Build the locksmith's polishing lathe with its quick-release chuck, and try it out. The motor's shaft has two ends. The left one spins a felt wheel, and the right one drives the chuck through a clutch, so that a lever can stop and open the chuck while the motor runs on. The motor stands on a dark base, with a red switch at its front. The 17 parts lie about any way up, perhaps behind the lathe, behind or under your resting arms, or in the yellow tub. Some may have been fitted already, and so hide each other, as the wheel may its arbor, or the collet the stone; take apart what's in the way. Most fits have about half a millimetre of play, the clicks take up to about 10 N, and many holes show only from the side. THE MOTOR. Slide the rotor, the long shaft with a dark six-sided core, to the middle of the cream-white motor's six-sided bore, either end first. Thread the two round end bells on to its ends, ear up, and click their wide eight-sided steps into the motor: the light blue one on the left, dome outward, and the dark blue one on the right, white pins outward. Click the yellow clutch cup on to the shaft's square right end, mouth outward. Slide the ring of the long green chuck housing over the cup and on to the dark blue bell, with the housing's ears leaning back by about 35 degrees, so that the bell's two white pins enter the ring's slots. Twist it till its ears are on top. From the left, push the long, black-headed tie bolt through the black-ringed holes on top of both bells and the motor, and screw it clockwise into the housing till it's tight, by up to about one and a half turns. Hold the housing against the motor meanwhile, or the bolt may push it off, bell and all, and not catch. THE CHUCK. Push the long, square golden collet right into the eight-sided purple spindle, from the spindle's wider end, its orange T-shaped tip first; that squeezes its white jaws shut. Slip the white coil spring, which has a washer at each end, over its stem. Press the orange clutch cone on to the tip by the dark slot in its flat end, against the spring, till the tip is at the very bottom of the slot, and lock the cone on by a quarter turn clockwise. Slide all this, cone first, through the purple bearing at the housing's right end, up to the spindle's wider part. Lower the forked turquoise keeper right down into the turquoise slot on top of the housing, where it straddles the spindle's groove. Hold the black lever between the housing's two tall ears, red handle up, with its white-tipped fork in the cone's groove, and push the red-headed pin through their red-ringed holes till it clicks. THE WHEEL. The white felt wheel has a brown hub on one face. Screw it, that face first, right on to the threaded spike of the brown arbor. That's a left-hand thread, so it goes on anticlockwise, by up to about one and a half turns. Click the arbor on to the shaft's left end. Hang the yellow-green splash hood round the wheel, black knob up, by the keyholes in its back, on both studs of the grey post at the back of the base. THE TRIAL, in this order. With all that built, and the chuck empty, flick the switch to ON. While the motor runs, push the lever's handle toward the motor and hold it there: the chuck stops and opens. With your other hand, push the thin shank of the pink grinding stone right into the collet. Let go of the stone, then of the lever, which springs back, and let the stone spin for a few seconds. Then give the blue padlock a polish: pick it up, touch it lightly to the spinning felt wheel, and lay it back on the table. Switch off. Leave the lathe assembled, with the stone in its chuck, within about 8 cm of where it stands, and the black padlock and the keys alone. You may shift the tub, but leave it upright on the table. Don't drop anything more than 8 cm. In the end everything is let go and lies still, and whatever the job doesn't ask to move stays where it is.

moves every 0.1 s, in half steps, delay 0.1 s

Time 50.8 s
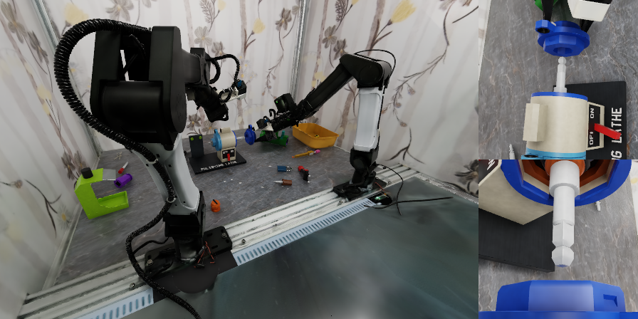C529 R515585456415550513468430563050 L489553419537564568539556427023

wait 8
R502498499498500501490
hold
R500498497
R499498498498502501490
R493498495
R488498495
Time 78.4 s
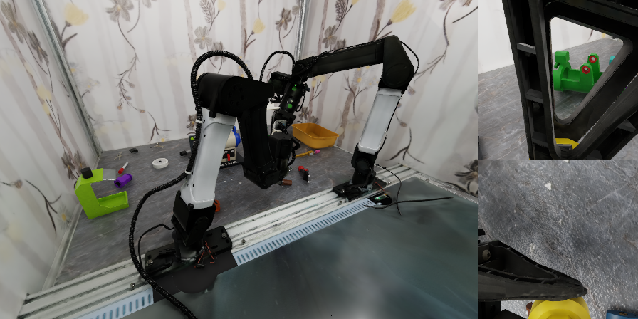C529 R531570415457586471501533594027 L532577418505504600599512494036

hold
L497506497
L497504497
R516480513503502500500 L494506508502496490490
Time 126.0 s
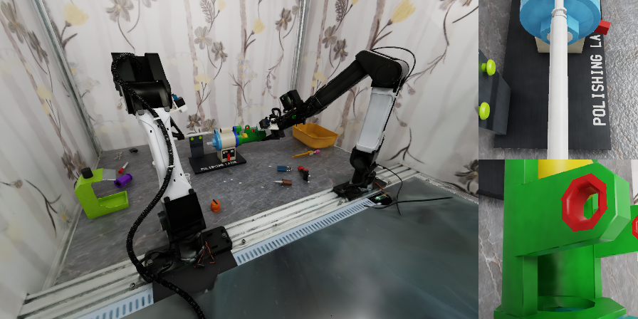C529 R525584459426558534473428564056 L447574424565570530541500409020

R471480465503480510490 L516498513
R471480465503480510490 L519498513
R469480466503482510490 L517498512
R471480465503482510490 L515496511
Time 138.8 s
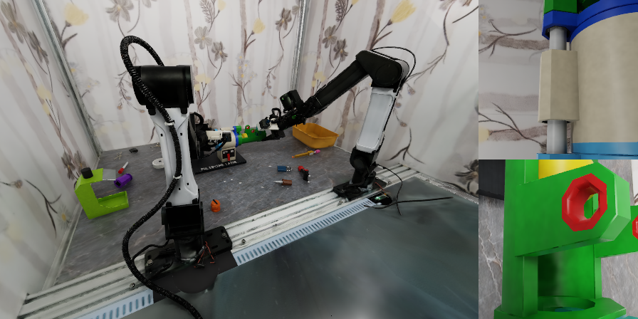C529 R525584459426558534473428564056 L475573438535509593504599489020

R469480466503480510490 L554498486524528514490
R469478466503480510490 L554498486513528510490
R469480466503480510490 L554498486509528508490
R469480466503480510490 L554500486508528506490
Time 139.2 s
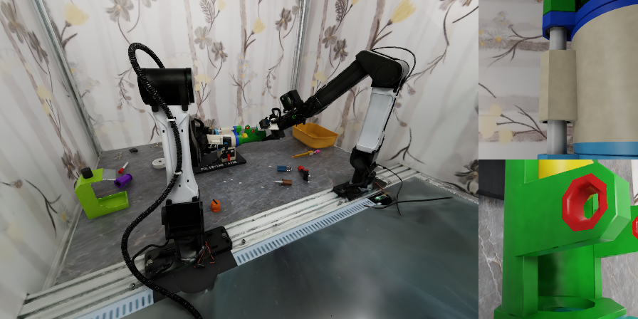C529 R525584459426558534473428564056 L475573438535504594501600496020

R469480466503480510490 L554500486508528506490
R469480466503480510490 L554500486508528506490
R469478466503480510490 L554500486508528506490
R469480466503480510490 L541500489507522505490
R469480466503480510490 L528500493504514505490
R469478466503480510490 L516502497501508502490
R469478466503480510490 L506502498500502500490
R469478466503480510490 L504502499
R469480466503480510490 L504502499500502500516
R469480466503480510490 L506502501501504502516
R469480466503480510490 L506502501501504502514
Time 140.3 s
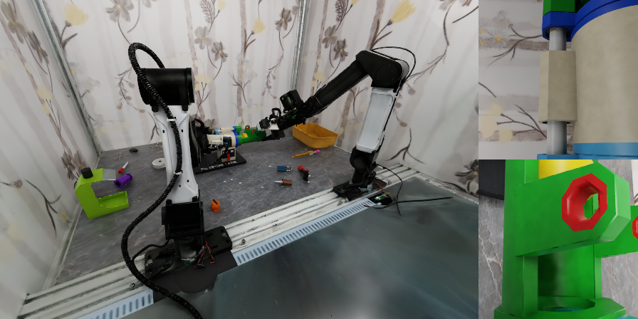C529 R525584459426558534473428564056 L476573438535504594501600496033

R469480466503480510490
R469480466503480510490
R469480466503480510490
R469480466502482512490 L491504502501514502500
R469480466502482512490 L487504503501522502500
R469480466502480512490 L488502505501524502500
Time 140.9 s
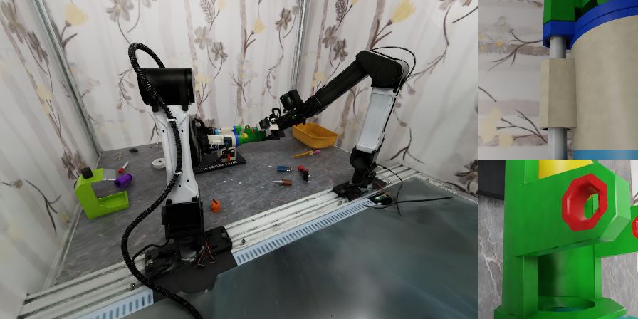C529 R525584459426558534473428563056 L476573438540504591501600496034

R469480466502480512490 L491500505501528502500
R469480466502480512490 L491498505501534502500
R469480466501482510490 L487500506501540502500
R469480466502482512490 L487506503500542500500
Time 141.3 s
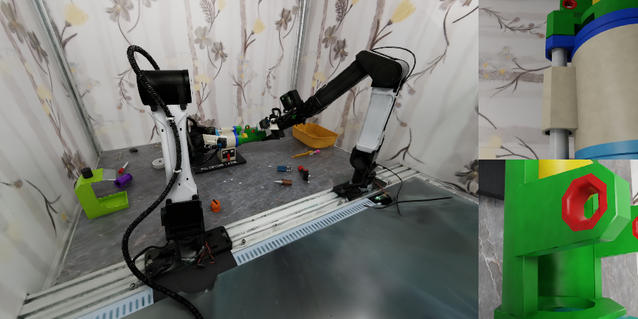C529 R525584459426558534473428563056 L476572438556502583501600497034

R469480466502482512490 L490508501497544500500
R469480466502482512490 L492510496497546500500
R469480466502482512490 L492508496496546498500
R469480466502482512490 L489510496495544497500
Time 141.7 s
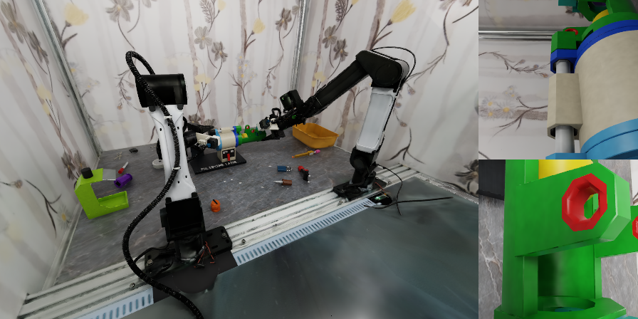C529 R525584459426558534473428563056 L476572439574501567499600500034

R469480466502482512490 L488512495492544496500
R469480466502480512490 L486512496492544496500
R469480466502480512490 L486510496451528473500
R469480466502482512490 L486510496409514451500
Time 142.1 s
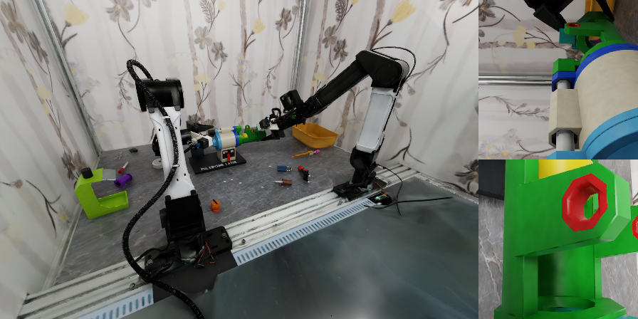C529 R525584459426558534473428563056 L476572438588500548502600496034

R469480466502482512490 L489506496375502435500
R469480466502482512490 L485504504358496426500
R469480466501482510490 L482504510349494422500
R469480466502482512490 L481504511345492421500
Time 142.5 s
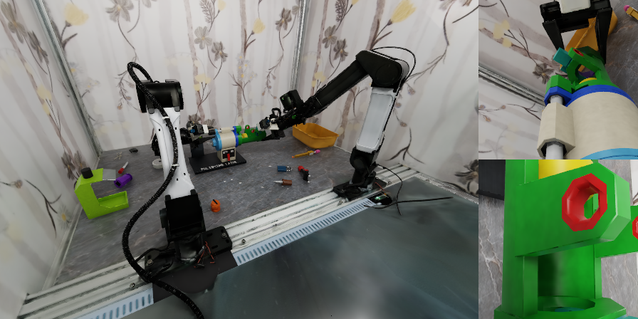C529 R525584459426558534473428563056 L478573436590501543528575440034

R469480466502480512490 L479504512342490420500
R469480466502482512490 L480506514342490420500
R469480466502482512490 L480506514342490420500
R469480466502482512490 L481508511341490419500
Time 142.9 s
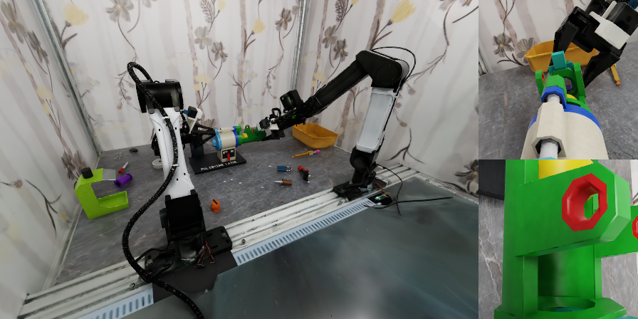C529 R525584459426558534473428563056 L478572435590501543543504410034

R469480466502482512490 L482508510341492419500
R469480466502482512490 L484508508341492419500
R469480466502482512490 L484508508342494420500
R469480466502482512490 L484508508344494419500
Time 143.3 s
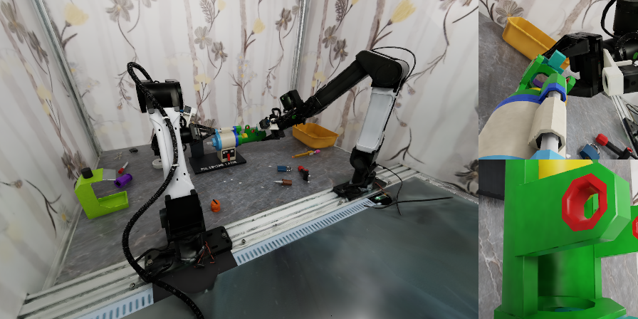C529 R525584459426558534472428563056 L478571435590500543530428438034

R469480466502482512490 L484508508386492441500
R469480466501482510490 L482508510431492464500
R469480466502482512490 L482504510465492483500
R469480466502482512490 L482504513482490491500
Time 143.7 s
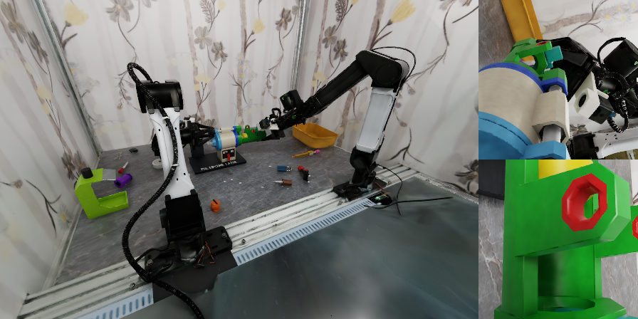C529 R525584459426558534472428563056 L478571435591500542511403478034

R469480466502482512490 L482506513491490495465
R469480466501482510490 L482502513496490498465
R469480466502482512490 L483498511502490499480
R469480466502482512490 L485498510503492500480
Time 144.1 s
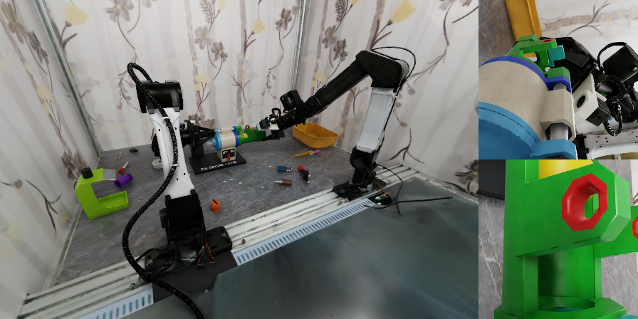C529 R525584459426558534472428563056 L478572435591501542509402483020

R469480466502482512490 L485498510503492500480
R469480466502482512490 L485498510504492502490
R469480466502482512490 L485498510504492502490
R469480466502482512490 L486500509504492502490
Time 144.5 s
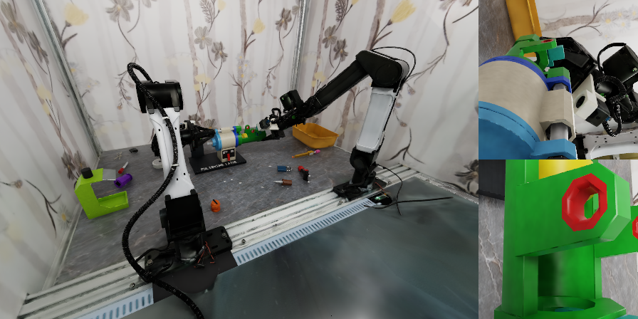C529 R525584459426558534472428563056 L478572435591501542509402483020

R469480466502482512490 L486498509503492500490
R469480466502482512490 L486498509500492500490
R469480466502482512490 L486498509500492500490
R469480466502482512490 L489500509500494500490
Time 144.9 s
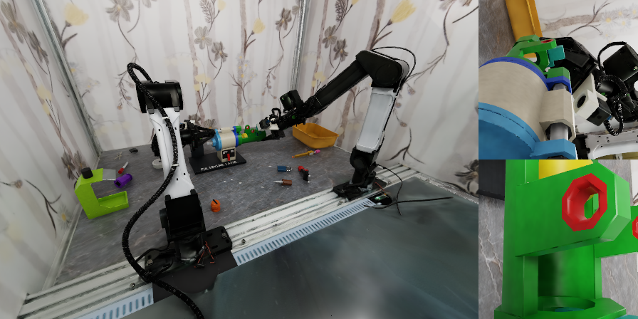C529 R525584459426558534472428563056 L478572435591501542509402482020

R469480466502482512490 L489498509499494498490
R469480466502482512490 L488498507499492498490
R469480466502482512490 L494498508499494498490
R469480466502482512490 L501498507499496498490
R469480466502482512490 L506498508
R469480466502482512490 L512498508499498498490
R469480466502482512490 L516498507499500498490
R469480466502482512490 L519498507
R469480466502482512490 L519498507529500513490
R469480466502482512490 L518498506560502528490
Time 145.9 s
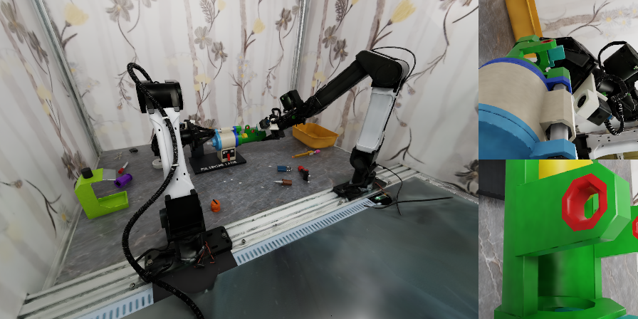C529 R525584459426558534472428563056 L478572435591501542510402480020

R469480466502482512490 L518498506587502542490
R469480466502482512490 L518498506603502549490
R469480466502482512490 L518496506610502551490
R469480466502482512490 L518494506614502553490
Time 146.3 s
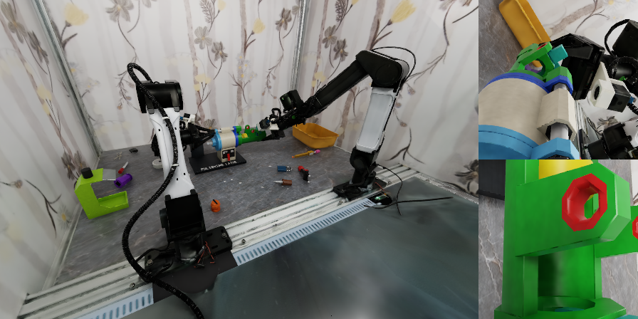C529 R525584459426558534472428563056 L478573435590501543527422444020

R469480466502482512490 L519494505617502556490
R469480466502482512490 L519492505621502558490
R469480466502480512490 L521490503622502559490
R469480466503480510490 L520490502621504558490
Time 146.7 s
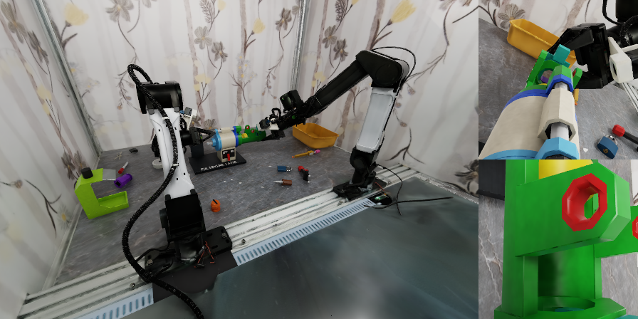C529 R525584459426558534473428564056 L477574436590501543540462417020

R469480466503480510490 L521488501622504559490
R469480466502480512490 L522488498622504559490
R469480466502482512490 L523488496624506561490
R469480466502482512490 L523488494624506561490
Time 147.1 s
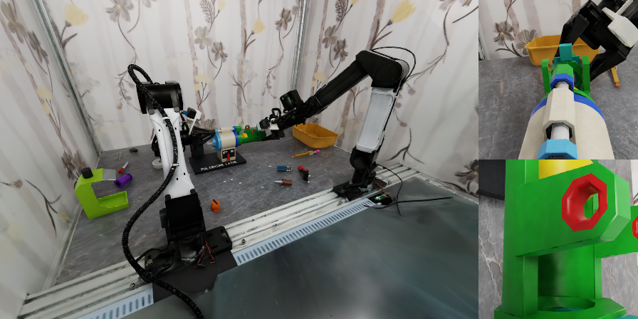C529 R525584459426558534473428564056 L477575437589501545543527414021

R469480466503480510490 L524488491624508561490
R469480466503480510490 L525490489620508559490
R469480466503480510490 L524490488618510560490
R469480466502482512490 L525492487617510559490
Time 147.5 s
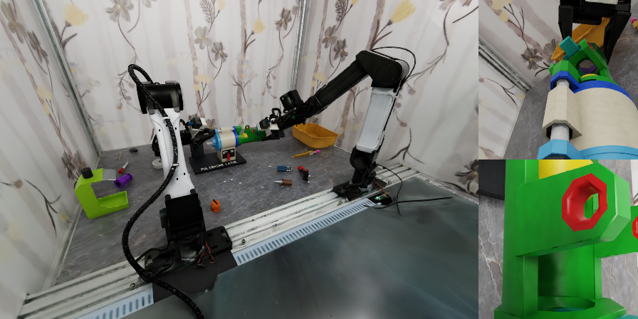C529 R525584459426558534473428563056 L476574439588501547528579445021

R469480466502482512490 L526494484614512559490
R469480466501482510490 L527494483611512558490
R469480466501482510490 L527498483610512557490
R469480466501482510490 L527500483607512557490
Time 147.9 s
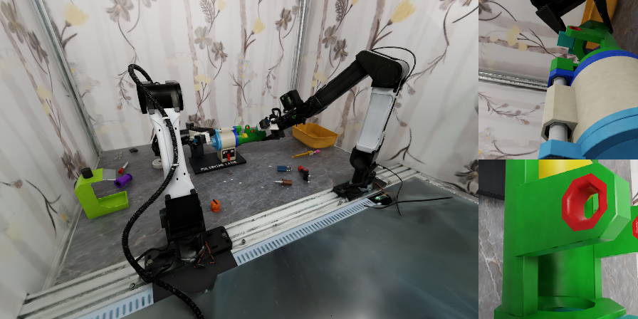C529 R525584459426558534472428563056 L476573440588500548501600498020

R469480466501482510490 L527502483575512539490
R469480466501482510490 L527504483543514524490
R469480466501482510490 L526506481517514512490
R469480466501482510490 L526506481505512506490
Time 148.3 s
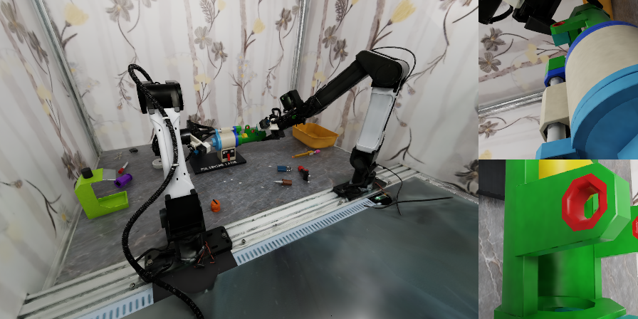C529 R525584459426558534472428563056 L476572440588500548485595529020

R469480466501482510490 L527508483498514501490
R469480466502482512490 L526508481493512498490
R469480466501482510490 L526508481493512498490
R469480466501482510490 L524508482493512498490
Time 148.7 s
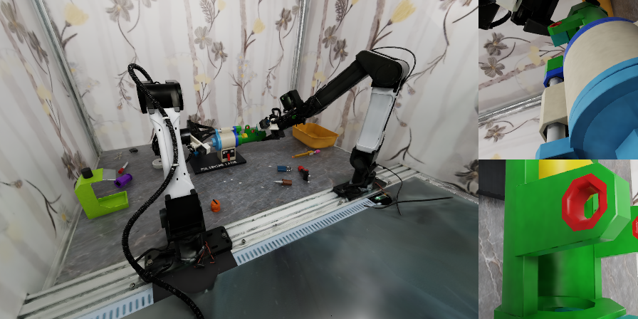C529 R525584459426558534472428563056 L476572440588500548482593533020

R469480466501482510490 L518508485493510498490
R469480466502482512490 L518506485493510498490
R469480466502482512490 L518506485493510498490
R469480466501482510490 L512504490497506500490
